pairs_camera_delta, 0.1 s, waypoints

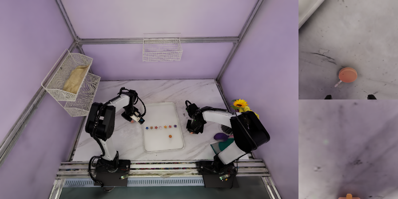R 294 222 895, 1 62 79, 94 26 -22, 16. L -127 136 918, 0 62 79, -61 62 -49, 30. Camera 861, -1 -61 -79

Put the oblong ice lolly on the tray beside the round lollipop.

R: position x=-2 y=-19 z=-25 rotation rx=+0.0 ry=-0.2 rz=-0.6 grip=-4 | L: position x=+0 y=+0 z=+0 rotation rx=-0.2 ry=-0.6 rz=-0.4 grip=-1
